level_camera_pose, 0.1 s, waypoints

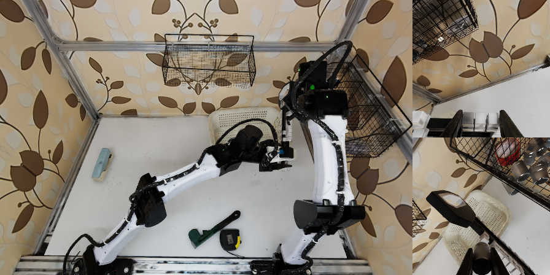R 294 501 531, 23 69 68, 63 43 -65, 19. L 267 627 410, 95 29 5, -9 45 -89, 40. Camera 889, -1 78 63, 100 1 0
R574625383523569568563543435019 L567657353595529505491545411040

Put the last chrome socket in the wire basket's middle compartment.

R586619385541561568569528433000 L564662353592539507491539409000
